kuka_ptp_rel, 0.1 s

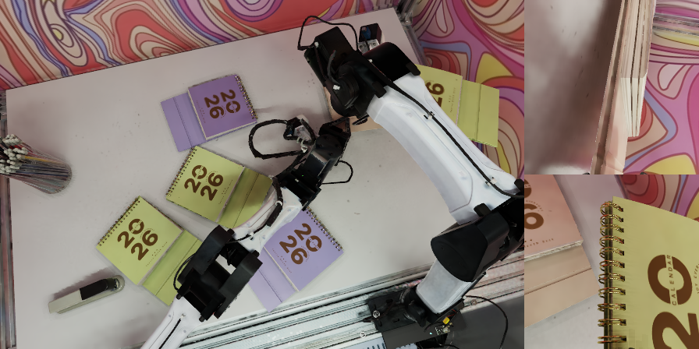R joints 17 112 108 -79 45 31, 407 -308 213, 28 -65 -70, -40 -75 53, 14. L joints -56 158 121 20 -8 -99, 433 -278 41, 65 -70 -30, 30 -13 95, 26. Camera 142 4 790, 28 -7 -96, -25 -97 0

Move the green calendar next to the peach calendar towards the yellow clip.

R: GRIP(0.0)
L: PTP_REL {A1 -0.62, A2 -2.44, A3 -4.39, A4 2.05, A5 -0.56, A6 -0.41}
L: GRIP(29.8)
